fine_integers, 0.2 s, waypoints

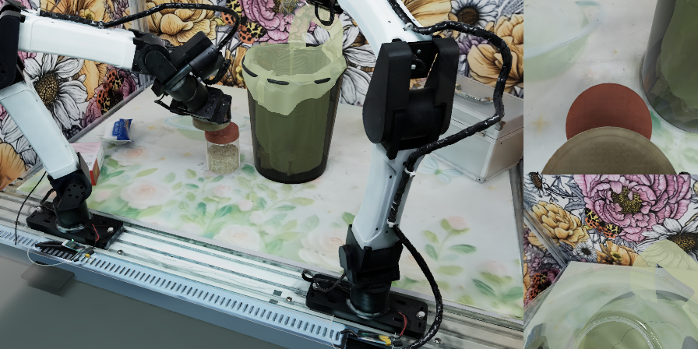R 370 -69 431, 82 48 -32, 37 -86 -34, 80. L 276 111 169, 68 -5 -73, -9 -100 -1, 79. Camera -580 -327 668, 77 29 -57, 35 -94 0
36989,-6864,43060,-22040,-1776,-14239,8020,27586,11077,16903,28993,-1397,11484,7880

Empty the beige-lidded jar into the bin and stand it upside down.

37709,-6514,40356,-23630,-2655,-14406,3936,27585,11078,16903,28994,-1397,11484,3801
